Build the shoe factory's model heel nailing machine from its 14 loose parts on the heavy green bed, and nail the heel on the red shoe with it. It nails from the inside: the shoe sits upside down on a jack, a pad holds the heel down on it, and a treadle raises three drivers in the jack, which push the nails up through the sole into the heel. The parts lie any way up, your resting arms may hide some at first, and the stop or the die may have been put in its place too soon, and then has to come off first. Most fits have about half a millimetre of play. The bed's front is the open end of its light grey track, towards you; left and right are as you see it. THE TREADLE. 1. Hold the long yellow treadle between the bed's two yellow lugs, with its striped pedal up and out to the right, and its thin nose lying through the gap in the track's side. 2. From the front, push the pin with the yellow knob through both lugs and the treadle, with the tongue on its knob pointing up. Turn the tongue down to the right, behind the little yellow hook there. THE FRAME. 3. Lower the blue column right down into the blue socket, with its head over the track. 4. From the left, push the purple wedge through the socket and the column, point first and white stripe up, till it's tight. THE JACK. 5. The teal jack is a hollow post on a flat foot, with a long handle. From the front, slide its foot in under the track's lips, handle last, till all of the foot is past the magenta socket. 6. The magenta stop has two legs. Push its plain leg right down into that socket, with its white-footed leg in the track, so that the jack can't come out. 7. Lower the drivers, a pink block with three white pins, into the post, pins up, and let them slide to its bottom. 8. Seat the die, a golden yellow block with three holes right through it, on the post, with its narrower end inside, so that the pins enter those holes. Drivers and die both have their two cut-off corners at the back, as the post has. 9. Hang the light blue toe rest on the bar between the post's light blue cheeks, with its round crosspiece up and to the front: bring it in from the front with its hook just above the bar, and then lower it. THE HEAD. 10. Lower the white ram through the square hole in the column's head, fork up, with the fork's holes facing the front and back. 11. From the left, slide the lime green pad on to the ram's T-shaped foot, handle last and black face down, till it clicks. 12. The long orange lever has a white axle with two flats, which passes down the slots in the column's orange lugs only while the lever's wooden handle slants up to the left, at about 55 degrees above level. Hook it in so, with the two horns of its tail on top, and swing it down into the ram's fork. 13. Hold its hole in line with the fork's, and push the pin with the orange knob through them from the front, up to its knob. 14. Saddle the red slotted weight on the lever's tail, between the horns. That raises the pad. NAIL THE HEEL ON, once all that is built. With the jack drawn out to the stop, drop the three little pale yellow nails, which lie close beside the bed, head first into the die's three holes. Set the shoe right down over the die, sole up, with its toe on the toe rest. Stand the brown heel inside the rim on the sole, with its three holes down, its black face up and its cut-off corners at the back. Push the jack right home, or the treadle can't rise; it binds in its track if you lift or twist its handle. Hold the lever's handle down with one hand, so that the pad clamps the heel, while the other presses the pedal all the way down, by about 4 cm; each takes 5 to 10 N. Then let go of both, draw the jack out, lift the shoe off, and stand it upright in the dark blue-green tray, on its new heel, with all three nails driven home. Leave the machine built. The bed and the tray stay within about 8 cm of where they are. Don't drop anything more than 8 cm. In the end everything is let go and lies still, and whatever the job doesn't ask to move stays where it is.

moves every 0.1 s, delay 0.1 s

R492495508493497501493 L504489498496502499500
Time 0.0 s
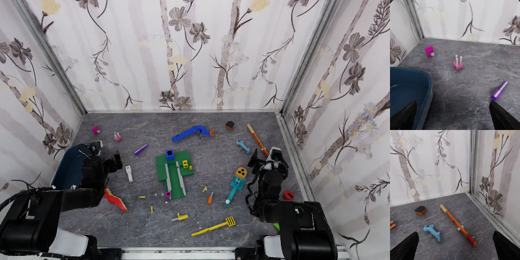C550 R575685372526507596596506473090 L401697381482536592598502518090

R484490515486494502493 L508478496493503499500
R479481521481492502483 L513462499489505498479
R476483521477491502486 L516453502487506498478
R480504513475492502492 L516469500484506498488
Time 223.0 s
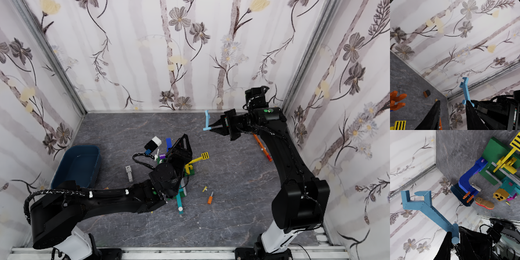C550 R514649377420553528525571435009 L490652368519492598546413484028

R497489498505498502492 L511495483500496467500
R498494499503499501492 L511496483499497467500
L511497484498497467500
L511499484498497467500
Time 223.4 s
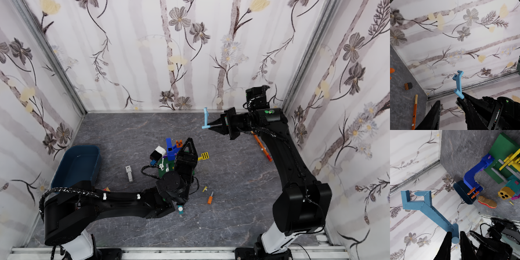C550 R513646376418550529524575439009 L496651363514487598519403485028

L512502485497498467500
L514506487497498468500
L515507490497498468500
L516507500497498472500
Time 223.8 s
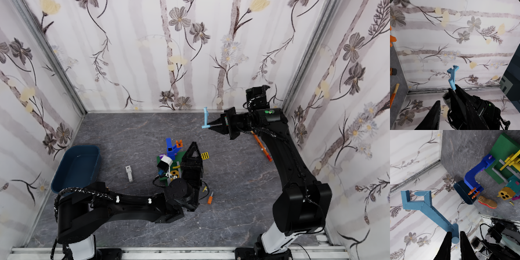C550 R513646376418550529524575439009 L501652359509486599489401487028

L515506508497499476500
L513505512498499481500
L509505513498500488500
L504507515498499495500
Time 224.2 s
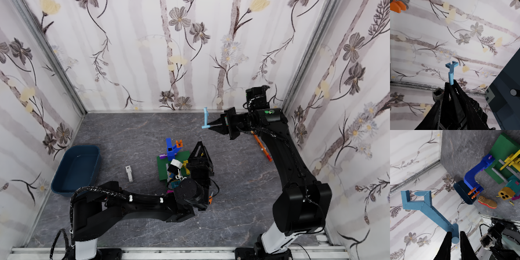C550 R513646376418550529524575439009 L507651360506485599465407488028

L501507514
L503506512
L505506510
L506506510499501503500
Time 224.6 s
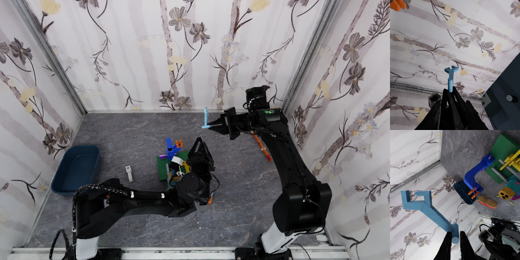C550 R513646376418550529524575439009 L506651364503486599461409488028

L507506511499502503500
L507506509500502503500
L507507505500502503500
L507507503499502503500
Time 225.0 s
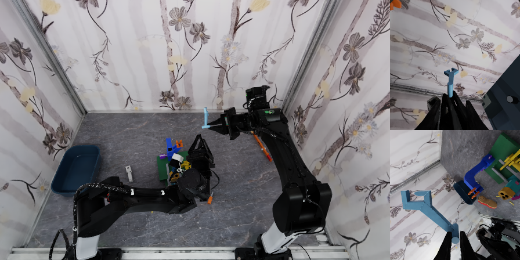C550 R513646376418550529524575439009 L506651367503486599461409488028

L506506501499502502500
L506504501
L505504501
L505503501
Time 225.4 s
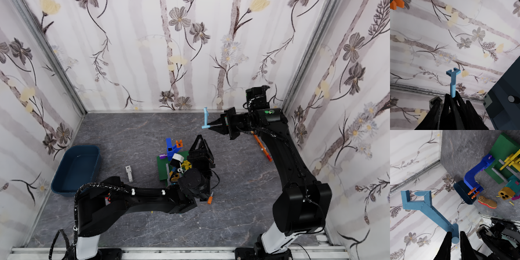C550 R513646376418550529524575439009 L507652367503486599462408489028

L503503500
L502503500
hold
hold
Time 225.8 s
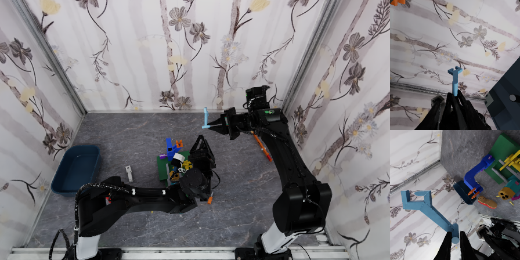C550 R513646376418550529524575439009 L508652367505487599463408489028

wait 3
L500498508
L500496515500500501500
L500496515
L499497516
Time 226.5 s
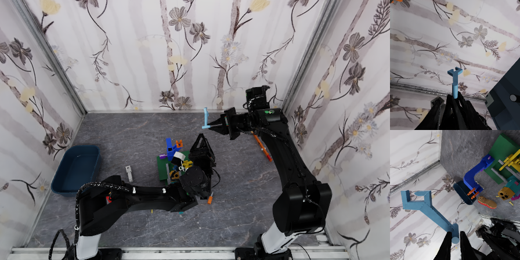C550 R513646376419550529524575439009 L508652370504487599463408489028

L501498514
L502498514
L501498513
L501499509
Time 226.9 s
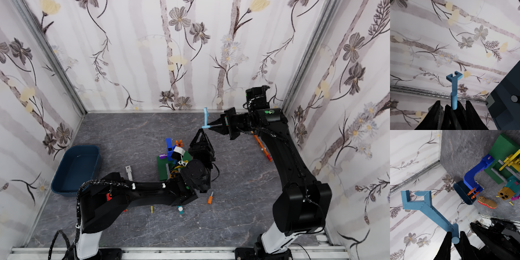C550 R513646376419550529524575439009 L508651374504487599463408489028

L501499507
L501498508
L500497509
L499497508
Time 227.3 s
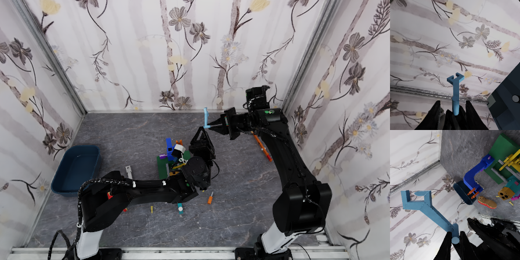C550 R513646376419550529524575439009 L508651376505487599464407490028

L500498506
L500499504
L500498504
L499498503
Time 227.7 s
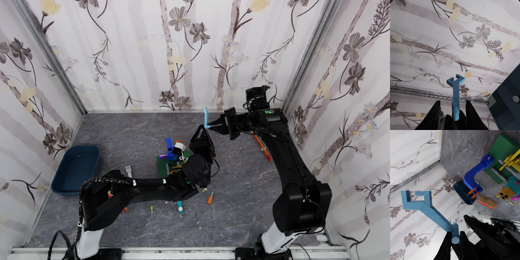C550 R513646376419550529524575439009 L509651378505487599464407490028

L499497503
L499498502
L499498502
L498498501
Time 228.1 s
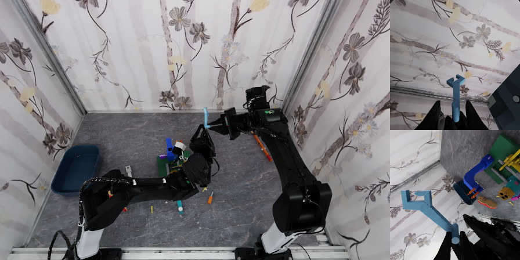C550 R513646376419550529524575439009 L509651378505487599464407490028

L499499501
hold
hold
L499499500501500500472
L499499500501500500472
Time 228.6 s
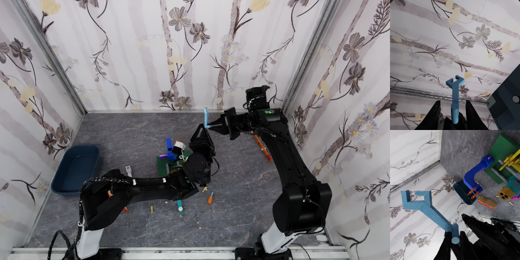C550 R513646376419550529524575439009 L508651379505487599464407490020

L499499500501500500489
L500500500500500500492
L500500500500500500492
L500500500500500500492
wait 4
R499499500500499500514
R499499500500499500514
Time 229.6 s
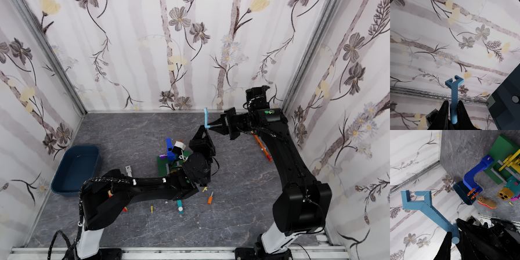C550 R513646376419551529524575438009 L508651379505487599464407490009

R499499500500500500512
hold
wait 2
R510493497
R520488494
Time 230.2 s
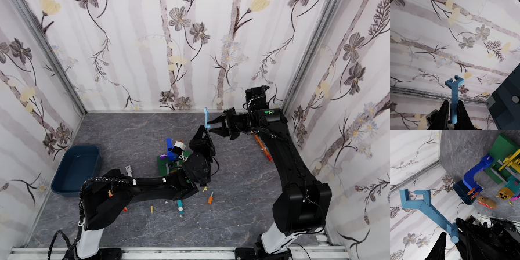C550 R513646376419551529525575438021 L508651379505487599464407490009

R531482489503499499500
R539479486505498497500
R531484484505497497500
R524492482509493494500 L497487493500501505492
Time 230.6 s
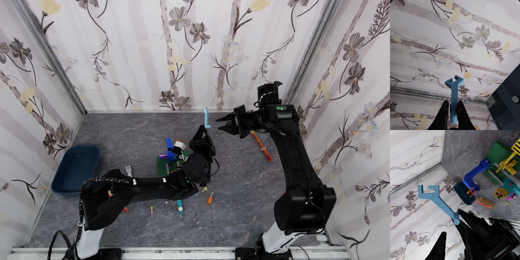C550 R522641375420551532525577441021 L508651379505487599464407490009

R519502482513490492500 L494475487499502509492
R517506485517488489500 L494469480498504516492
R517507488521488488500 L492463475497505521492
R514511490521487487506 L494470472496506525492
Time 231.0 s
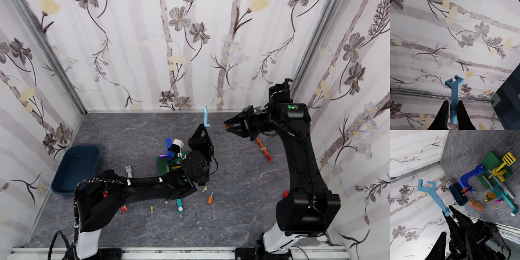C550 R528640371421553532536581454021 L507646377507488599471405491009

R513517491521487486506 L498485472495506529492
R513520494520488485506 L500500474494506532492
R514522495521488484500 L500507476494506534492
R514521498522488483500 L499509476494506533492
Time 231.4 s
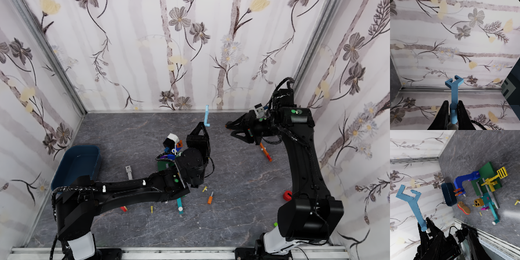C550 R530643367423555533549584477029 L507639370515494599493400495009

R514521499523488483500 L497507476495506532492
R514521501523488482505 L495508476495506532492
R514522501522488482505 L494510477496506532492
R514522502522488482505 L493512477496506532492
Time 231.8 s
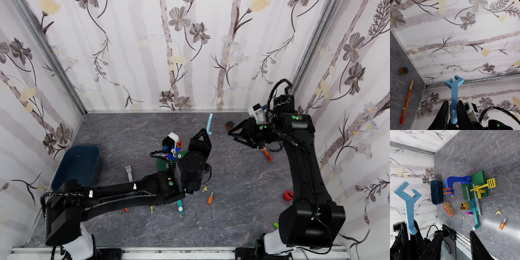C550 R533649365426558534562578501033 L507640364522503598521402499009

R513523502522488482500 L493513477497506531492
R513523502522487482500 L492514477497506531492
R513522502522487481500 L490514477497506531492
R513522502522487481500 L489514478498506531492
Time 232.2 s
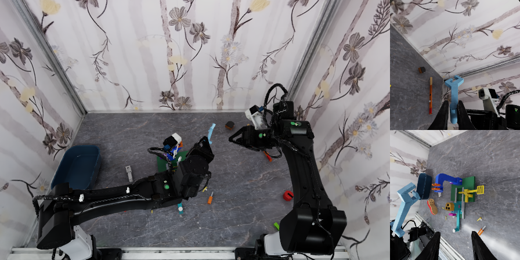C550 R535654364430561536571566525036 L508644359527513595547412499009

R513523501521487481500 L488513478498507530492
R513524501520487481500 L487513478499507530492
R513524502520487481500 L486513478499507530492
R512524502520486481500 L485514479499507530492
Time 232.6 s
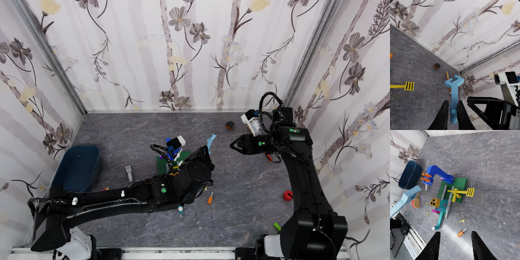C550 R537660363434565539574547547036 L507649354530524593569428496009

R512524502520486481500 L485515479499507530492
R512524501519486481500 L484514480499508530492
R512525501519486480500 L484513480500508529492
R511525501519486480500 L483511480500508528492
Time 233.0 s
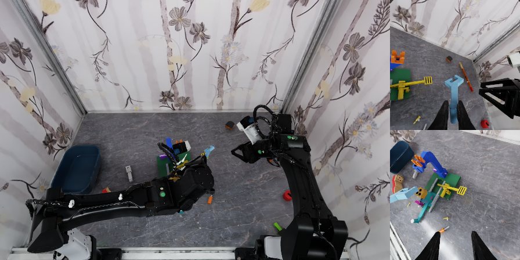C550 R539666362439567541571525565036 L505656348530534589586450491009

R511525501518486480500 L482510481500508528492
R510518502513491485500 L481510481500509528492
R508512503508495490500 L481509482501509528492
R506507504504498494500 L481508482501509528492
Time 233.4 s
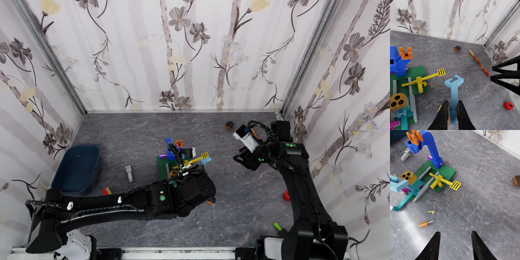C550 R541671362443569544564504577036 L503662344528544586595474483009

R505507503502500496500 L481508482501509528492
R504508502 L481508483501509528492
R504508501 L481508484501509527492
R503507500 L481510485501510528492
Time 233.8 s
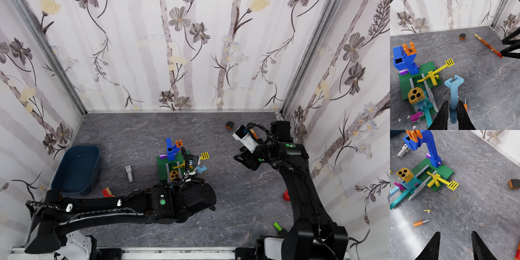C550 R542672362445570545563499578036 L500667339524552582596498473009

R502504500 L481512486500510528492
R501502500 L481513486500510529492
L482514486500510529492
L482516487501511530492
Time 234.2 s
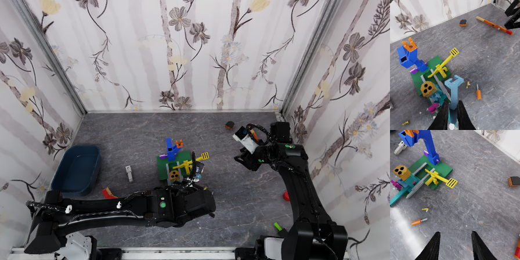C550 R543673362446571546563498577036 L497670335520559579590520462009

L482518487500511530492
L481518488500511531492
L481518489500511531492
L481517489500511530492
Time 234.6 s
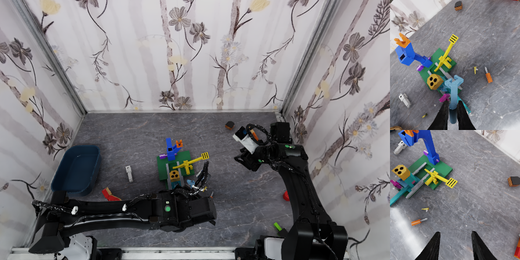C550 R543673362446571546563498577036 L494676331513565575577541452009

L481516490500511530492
L482515490500511530492
L482516491500511530492
L482517492500511530492
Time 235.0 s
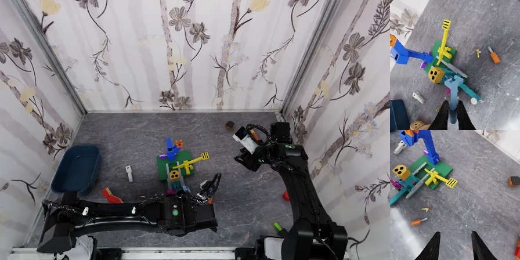C550 R543673362446571546563498577036 L492683329504569572559557442009

L482518494499511530492
L484520496499512530492
L485521497499512530492
L486519503499510526492
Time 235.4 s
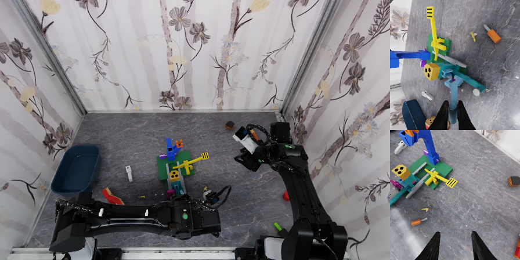C550 R543673362446571546563498577036 L490690327495572570536566435009

L488514508500507521492
L489509512501505516492
L490504512502503512492
L490500513502502509492
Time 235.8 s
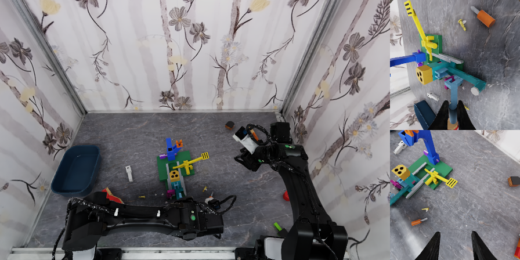C550 R543673362446571546563498577036 L489697328488572568519569430009

L490497512503501506492
L490496512503501505492
L489495512503500505492
L488496512503500505492
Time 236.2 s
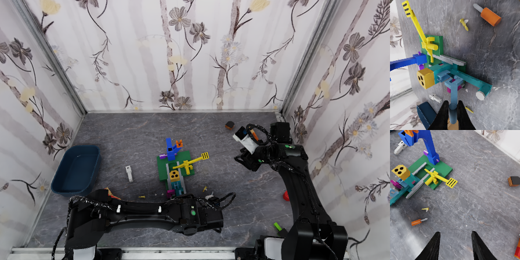C550 R543673362446571546563498577036 L489697331488572568517569430009

L487496510503500505492
L488496507503500505492
L488496504503500505492
L487496503503499505492
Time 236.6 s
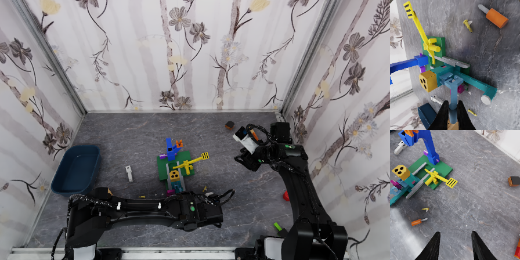C550 R543673362446571546563498577036 L490697333488572568516569429009

L487496502503499505492
L487496502503499505492
L487496502503499504492
L489495503503499504492
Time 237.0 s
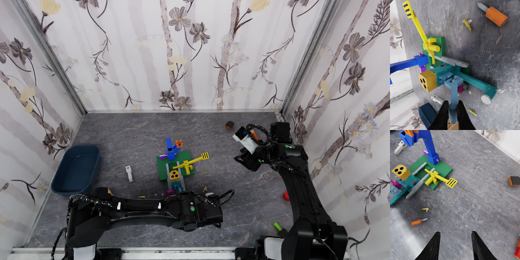C550 R543673362446571546563498577036 L489698333487572568515569429009

L492494503503499502492
L496492503503499500492
L499494502
L500495501
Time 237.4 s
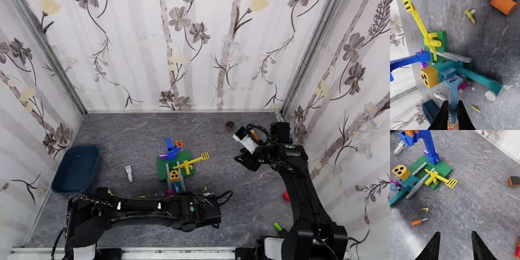C550 R543673362446571546563498577036 L486697334484570569513571431009

L501498500
hold
hold
hold
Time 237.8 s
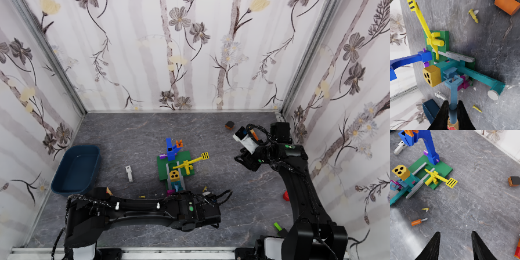C550 R543673362446571546563498577036 L486696334484570570514572432009

L501500501
L500499503
L500499503
L500499503
L501500502
L501500502
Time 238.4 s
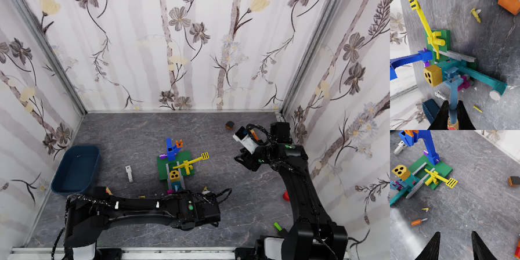C550 R543673362446571546563498577036 L486696335484570570514572432009

L501500502
L501501502
L502501502
L502501502
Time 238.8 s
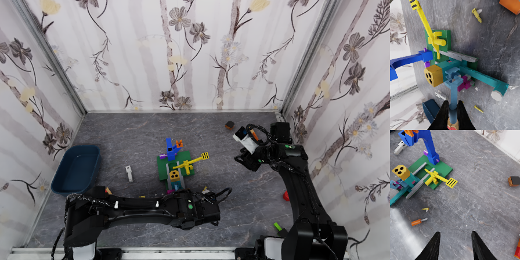C550 R543673362446571546563498577036 L486696335484570570514572432009

L501501502
hold
hold
L500501501
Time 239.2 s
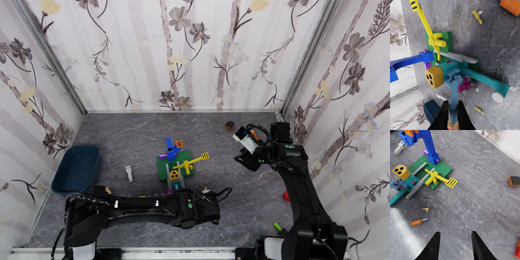C550 R543673362446571546563498577036 L486696336484570570514572432009

hold
L499501502
L499501502
L499501502
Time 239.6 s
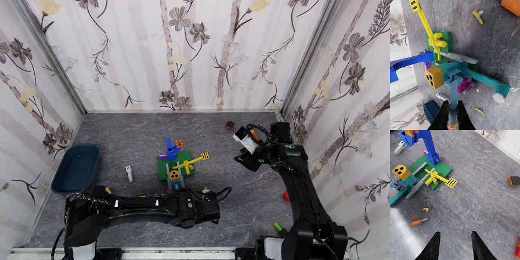C550 R543673362446571546563498577036 L486696336484570570514572432009

hold
hold
hold
hold
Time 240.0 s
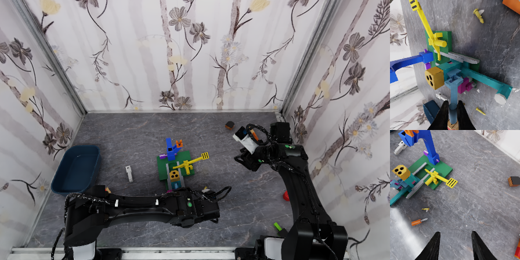C550 R543673362446571546563498577036 L486696337484570570514572432009

L500500502
L500500504
L499500506
L499500508
L499500506
L500503504
